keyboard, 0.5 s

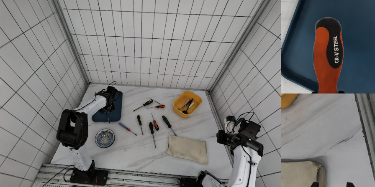R 462 682 298, 14 83 54, 97 1 -26, 30. L -239 760 518, -29 90 31, 90 14 42, 22. Camera 857, 1 74 67, 100 -2 0

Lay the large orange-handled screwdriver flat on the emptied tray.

L> a39 f12 w55 i1 e14 l4 x22
